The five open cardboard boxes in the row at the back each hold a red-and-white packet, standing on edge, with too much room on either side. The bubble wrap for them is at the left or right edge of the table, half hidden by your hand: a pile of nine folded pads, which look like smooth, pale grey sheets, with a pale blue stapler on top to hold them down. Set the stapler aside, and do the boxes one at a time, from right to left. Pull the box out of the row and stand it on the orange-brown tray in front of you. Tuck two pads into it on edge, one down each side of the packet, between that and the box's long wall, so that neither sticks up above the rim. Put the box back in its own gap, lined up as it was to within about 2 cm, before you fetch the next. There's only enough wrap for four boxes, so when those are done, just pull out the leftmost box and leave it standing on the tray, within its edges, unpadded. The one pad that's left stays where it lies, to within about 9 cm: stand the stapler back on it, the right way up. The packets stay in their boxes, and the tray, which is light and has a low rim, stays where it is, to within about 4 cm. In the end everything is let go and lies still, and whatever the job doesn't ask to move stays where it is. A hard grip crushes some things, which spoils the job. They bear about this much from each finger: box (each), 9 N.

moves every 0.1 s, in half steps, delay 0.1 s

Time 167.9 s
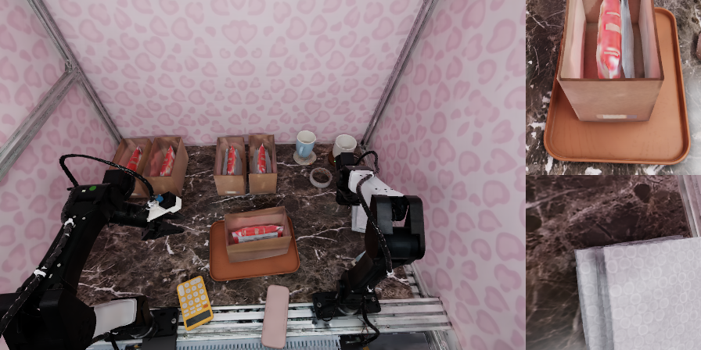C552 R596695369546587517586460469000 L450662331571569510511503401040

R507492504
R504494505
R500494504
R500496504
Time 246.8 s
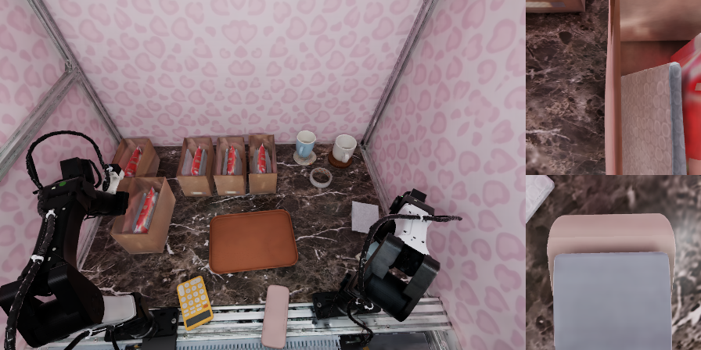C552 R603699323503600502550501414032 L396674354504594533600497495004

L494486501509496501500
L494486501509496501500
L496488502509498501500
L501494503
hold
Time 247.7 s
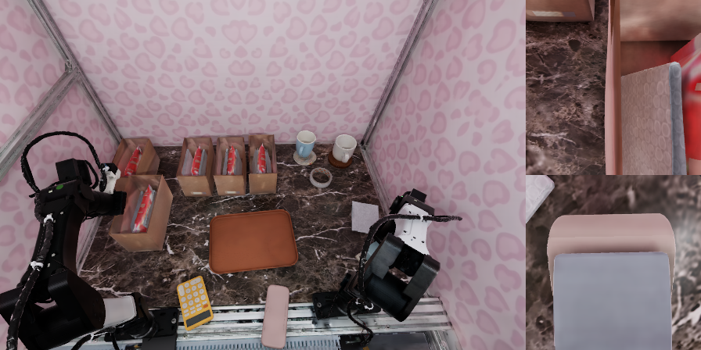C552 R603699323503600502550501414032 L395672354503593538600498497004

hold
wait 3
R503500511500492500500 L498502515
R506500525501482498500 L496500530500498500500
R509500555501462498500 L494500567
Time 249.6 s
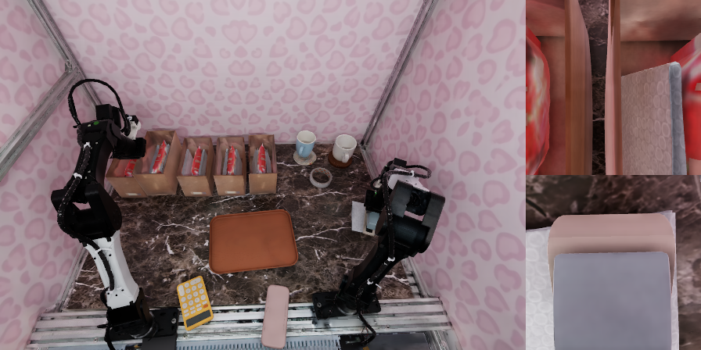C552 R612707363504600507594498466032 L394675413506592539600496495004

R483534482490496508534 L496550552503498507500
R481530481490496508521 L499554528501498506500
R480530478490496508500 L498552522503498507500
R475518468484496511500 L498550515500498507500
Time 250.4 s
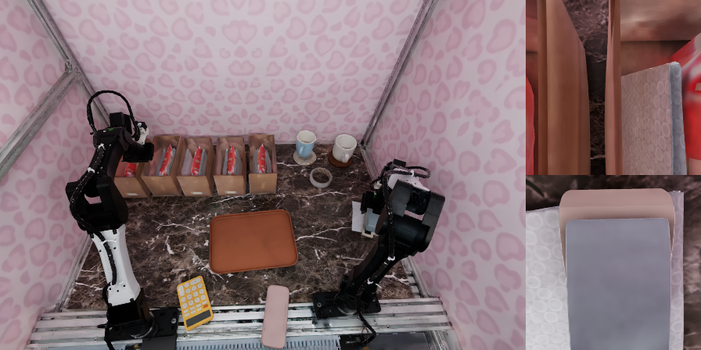C552 R611704361502600502594499466065 L394690418506592538600496495004

R471378487501496506500 L499512497497498505500
R439380493518490502474 L499510497497498505509
R408390497531484500474 L499510497497498505509
R379398494539478498486 L501502484491498504505
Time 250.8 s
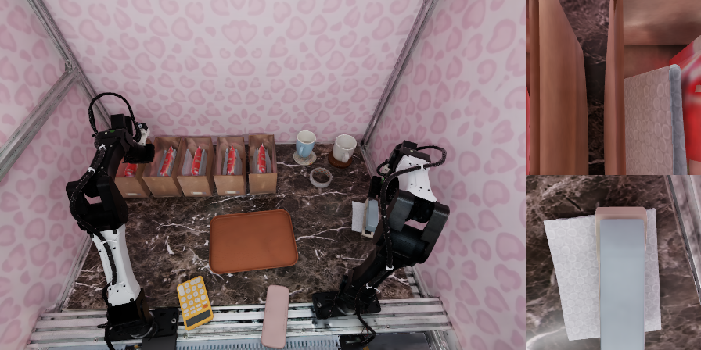C552 R609683364506599513595498469047 L394690419506592539600496495010

R373406492542478497500 L503494469483498504500
R384428490534480498500 L504470460483498504500
R399444492529482499500 L503444457485500505500
R428472495519488500500 L494424452491500506517
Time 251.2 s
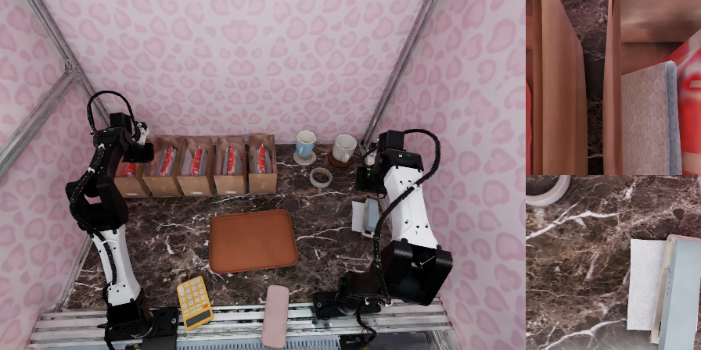C552 R589663365506591540599500484040 L394687418507593537600495495012

R450492497512492500500 L488408448495500509517
R478512498 L470404411496498510509
R490522501496500502500 L450402382499496513500
R497524501494502501500 L440416362494494513500
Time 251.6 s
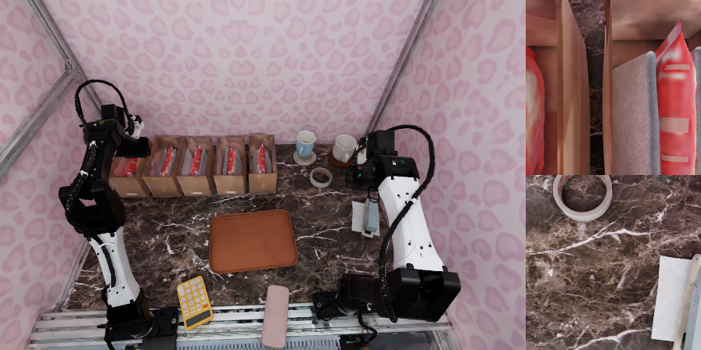C552 R581657364504587549600501491040 L392673409505592539600496496029

R497524501494502501500 L442432366493494512500
R497524501494502501500 L459462402491496511500
R497524501494500501500 L475494426487498506500
R497522501 L489512453485500505500
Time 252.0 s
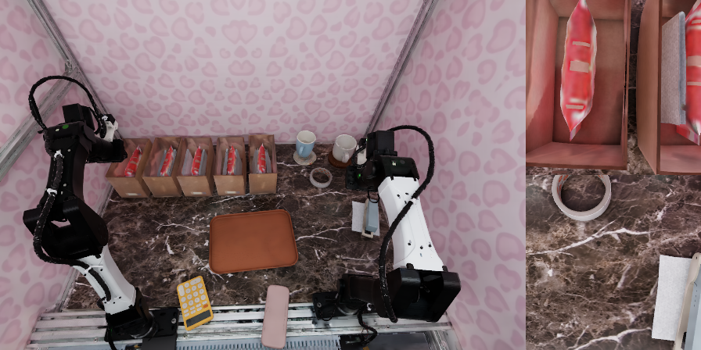C552 R581658364504588548599501490040 L384660395500590543600500500029

R498516503 L495520466485502505500
R498510503 L498516473486502503500
R498506503 L499512476488500504500
L499512476488500504500
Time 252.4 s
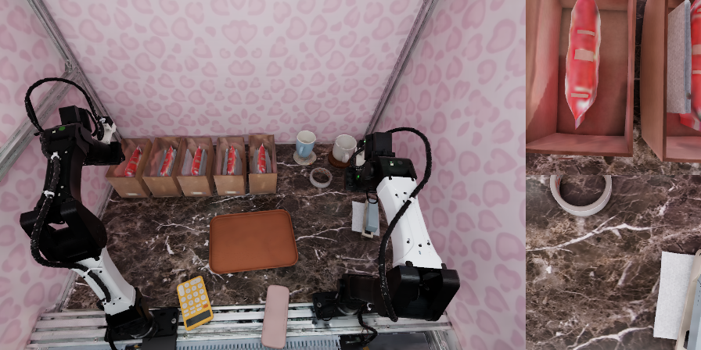C552 R581660364504588547599501490040 L384661393500591542600500500029

L499512476488500504500
L496510479491500504500
L496506483492500505500
L497502489
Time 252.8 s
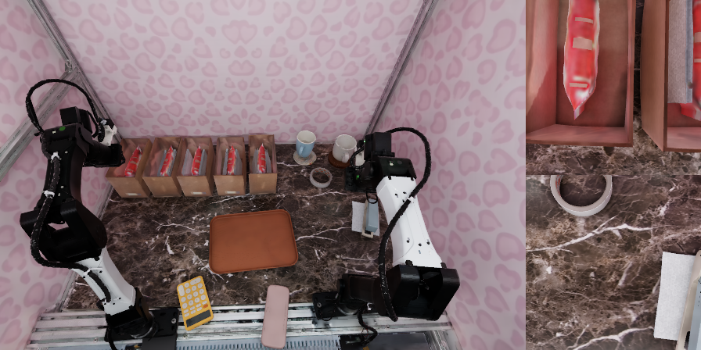C552 R581660364504588547600501490040 L384662391500592538600501500029

L496498495
hold
hold
hold
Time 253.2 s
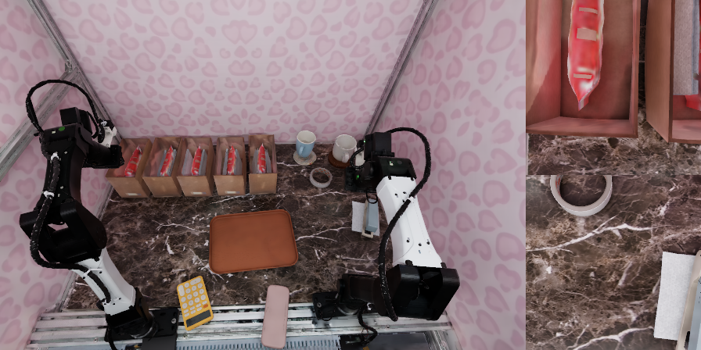C552 R581660364504588547600501490040 L383662390498593537600502500029

hold
L503504514501498498490
L503508525501498498490
L509522555501498498495
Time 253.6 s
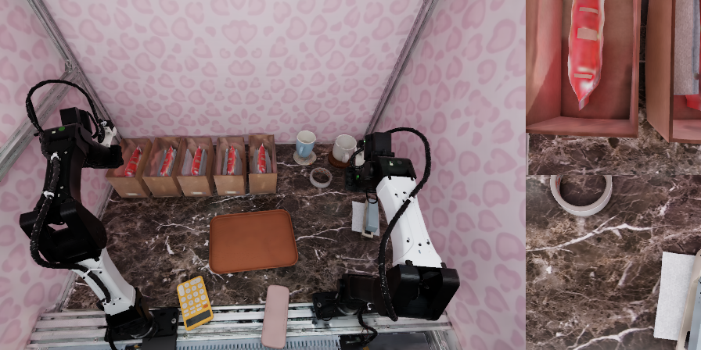C552 R581660364504588547600501490040 L383662390498593537600502500020

L511538582498498499500
L519560615498502499500
L523574630
L516578611499502497500
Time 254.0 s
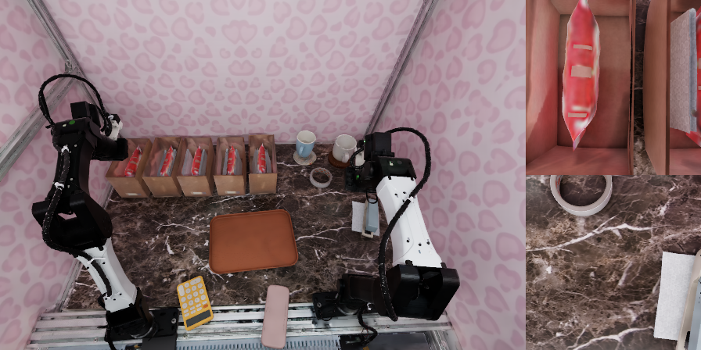C552 R581660364504588547600501490040 L385667405498592538600503498020

L510574591504500498500
L506568548499498497500
L503556533499498497500
L500544523
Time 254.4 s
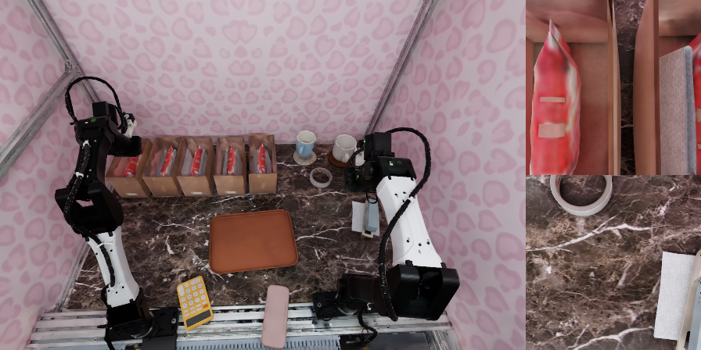C552 R581660364504588547600501490040 L388674413499592538600503496020

L501542517
L501540517
L502540515
L501540514
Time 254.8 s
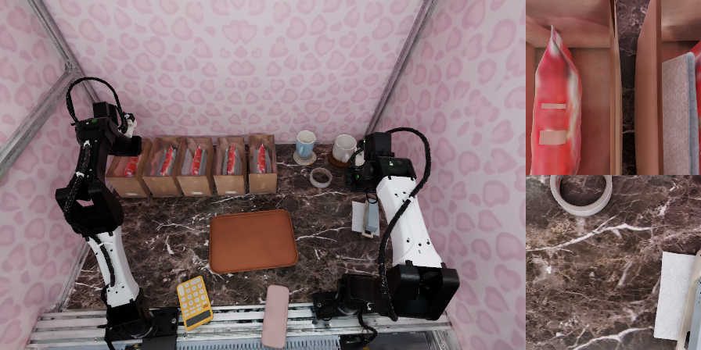C552 R581660364504588547600501490040 L387675414499592539600503496020

L502540513
L501538510
L501524506
L500506504
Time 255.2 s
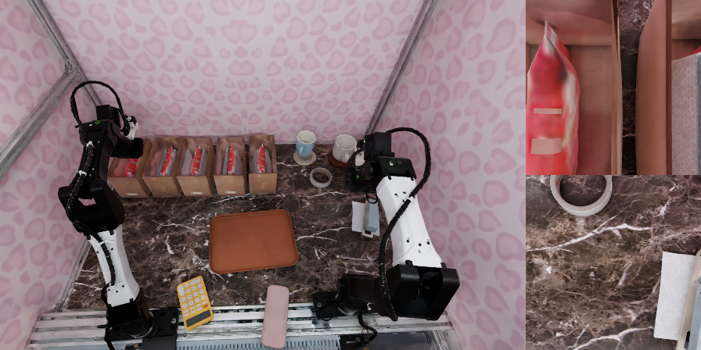C552 R581660364504588547600501490040 L387680415500593537600502497020

L501494503
L499492502
L499494502
L500494500
L500494500
L500494500
L500494500
L500494500
L500494500
L500494500
L499500509503500502500
L498506515506500501500
L497520520506500501500
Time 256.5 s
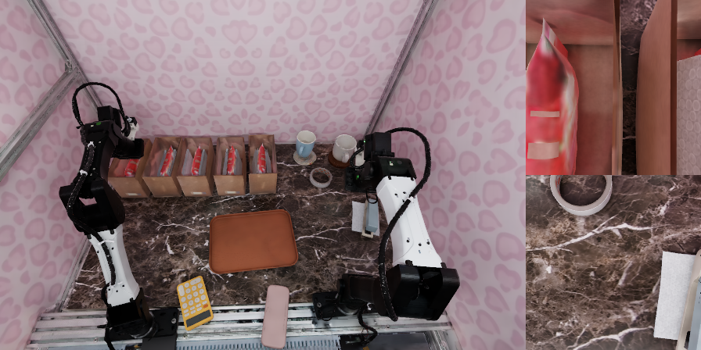C552 R581660364504588547600501490040 L387680416499593537600502498020

L498536518
L500548512
L501552510
L503552507497500501500
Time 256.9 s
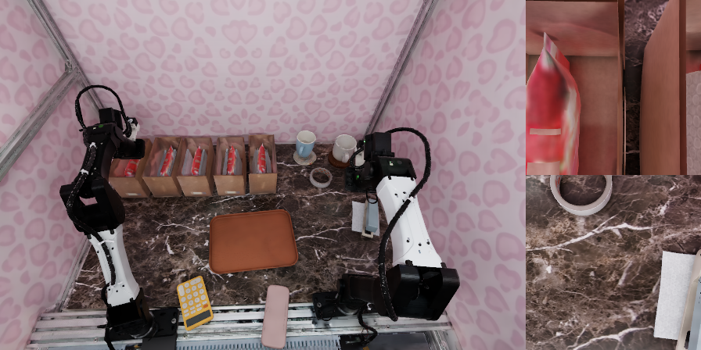C552 R581660364504588547600501490040 L386684418499592539600502498020

L504548505496500500500
L502540504494500501486
L499536502494498501486
L496532500495498509495
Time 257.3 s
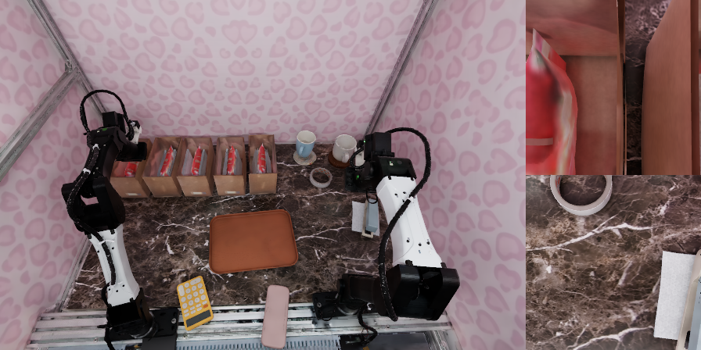C552 R581660364504588547600501490040 L387687419499592539600503497004

L489528498494496517500
L494528494493498519500
L496528491492498521500
L502520482488500512500
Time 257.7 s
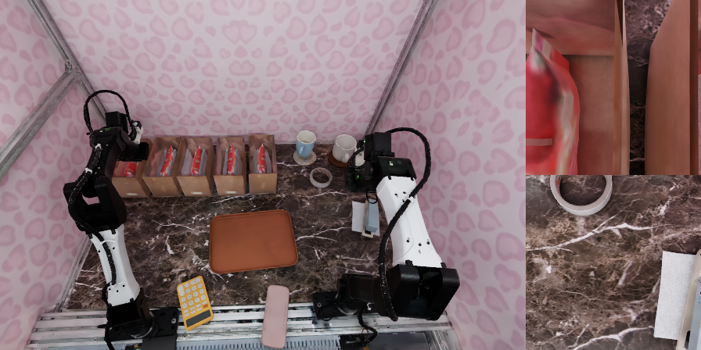C552 R581660364504588547600501490040 L387687419493592539600508498004

L508512472485502502500
L506484468486502496500
L506456464485502493500
L504424463497504493500
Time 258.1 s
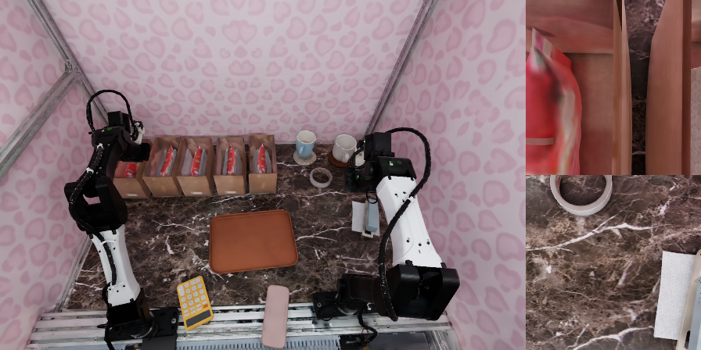C552 R581660364504588547600501490040 L388686416493594534600508498005

L500400469509504496500
L496410439514504499500
L488406408520502503500
L491414377518502504500
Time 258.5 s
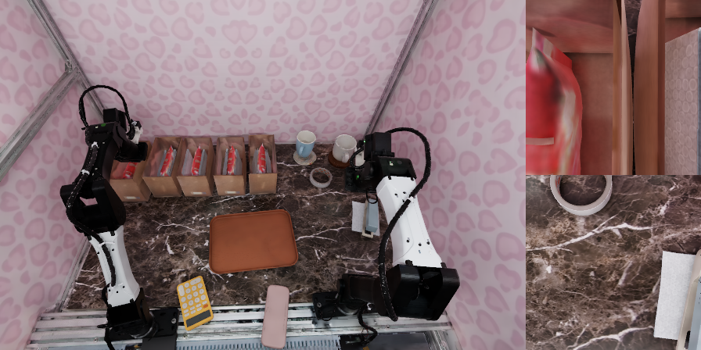C552 R581660364504588547600501490040 L389682406497595530600504497005

L491422377522504506500
L494438384522506506500
L497456383516506505500
L500466382514506504500
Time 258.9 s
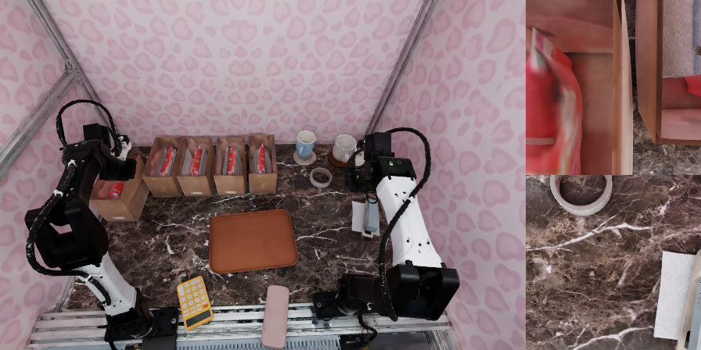C552 R581660364504588547600501490040 L389677382497595531600504498005

L500468378512506503500
L500468385514506504500
L500468394514506504500
L500474425511504505500
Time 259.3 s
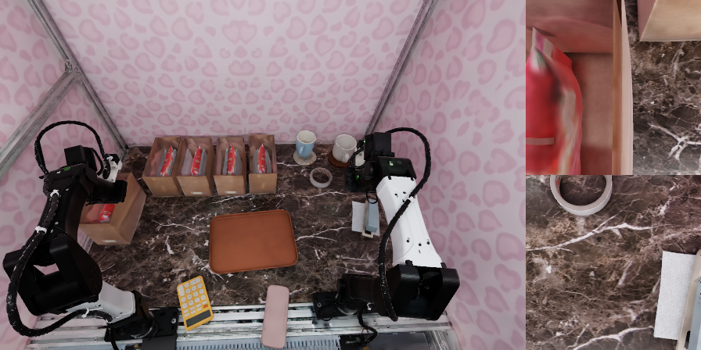C552 R581660364504588547600501490040 L388675361496594533600505499005

L500480451510504504500
L502486478508504502500
L501490491506504501500
L502488497506504501500
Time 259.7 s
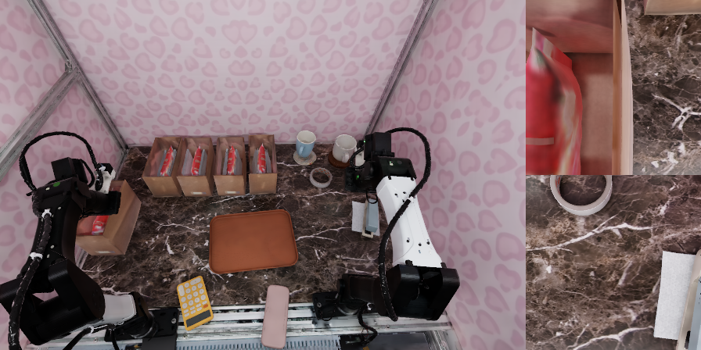C552 R581660364504588547600501490040 L388674355495594534600505499005

L501486498508504502500
L501486498508504502500
L501486498508504502500
L499486502508502502500
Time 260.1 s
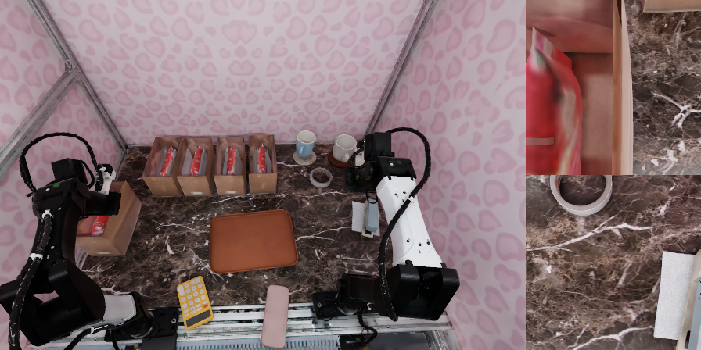C552 R581660364504588547600501490040 L388674354496594534600505498005

L500488504506502501500
L500494504
L499498506
L497498505
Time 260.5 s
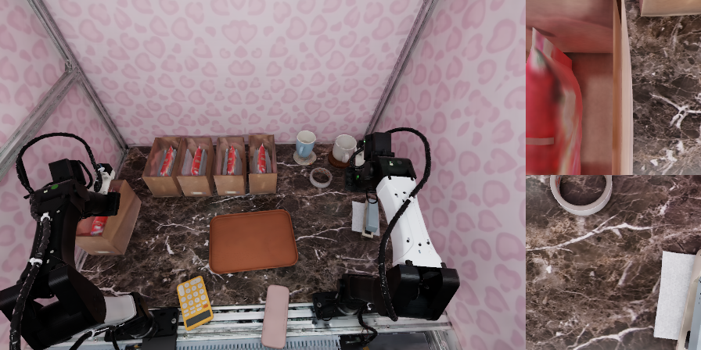C552 R581660364504588547600501490040 L389672354496593536600506497005

L497498505
hold
hold
hold
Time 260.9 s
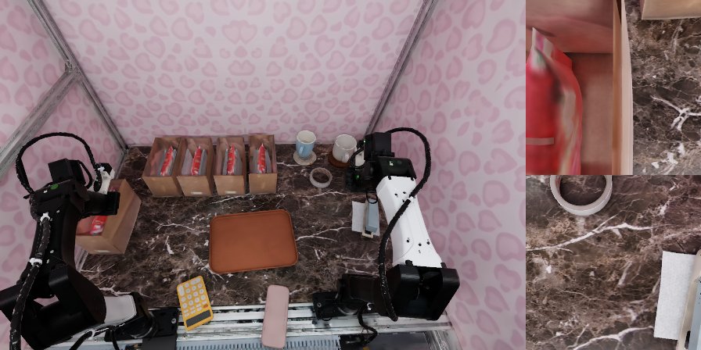C552 R581660364504588547600501490040 L388672354495593537600506497005

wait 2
L519502495500506500500
L538502488498514499500
L572504479498526499500
L599500472499536502500
L626502463497544501500
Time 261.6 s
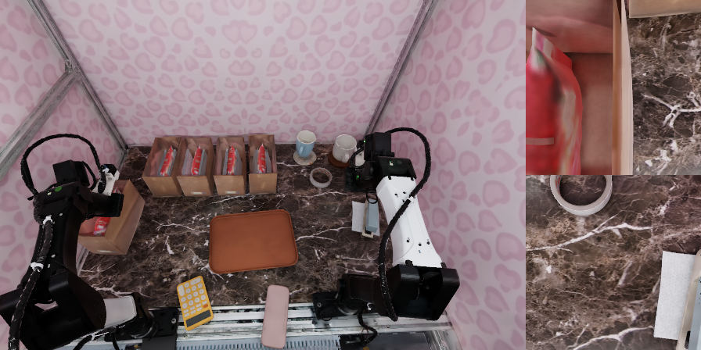C552 R581660364504588547600501490040 L394672353497592538599507491005

L637504457497548501500
L637506457496548500500
L633508455494548501500
L628510459496546502500
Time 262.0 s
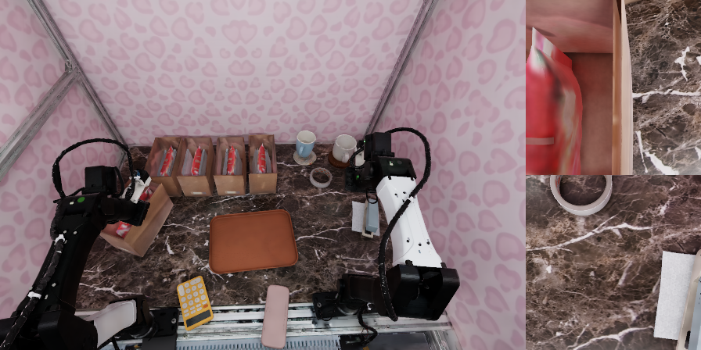C552 R581660364504588547600501490040 L420671348509591540591508459005

L626510460498544503500
L622510462498544503500
L619506467500544504500
L617504474501544506500
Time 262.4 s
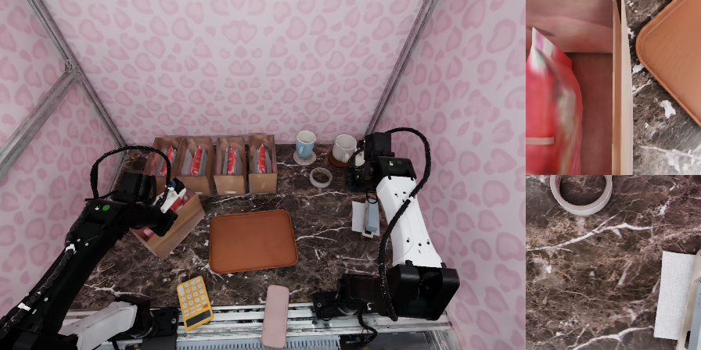C552 R581660364504588547600501490040 L444672341521591535574508433005

L619504479502544504500
L620504485502546504500
L624496489505546503500
L626486493509548501500
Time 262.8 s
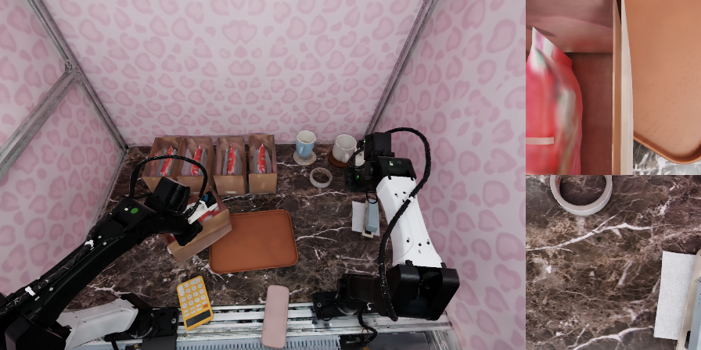C552 R581660364504588547600501490040 L464675334528593524551507414005

L629482493510550499500
L628482494510552499500
L629486493510552499500
L624494497509548496500
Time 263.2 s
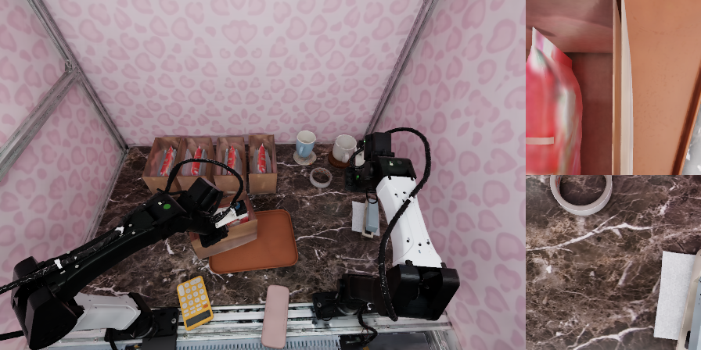C552 R581660364504588547600501490040 L481675332532593519529509405005

L618502500509544494500
L584520505508530495500
L559534508506518494500
L530540504505508496500
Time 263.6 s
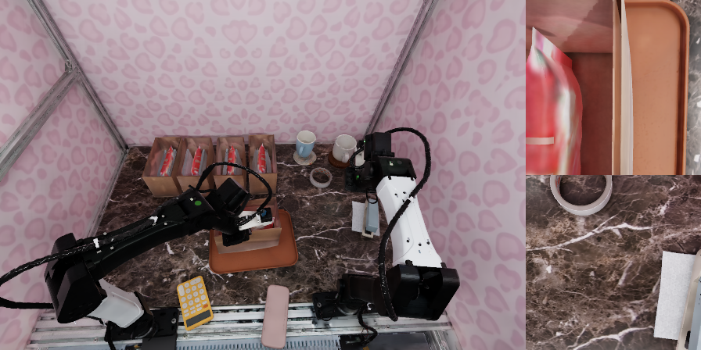C552 R581660364504588547600501490040 L497678331536592514510511401005

L515550498501504498500
L506554490
L506548487496504502500
L509538489494504501500
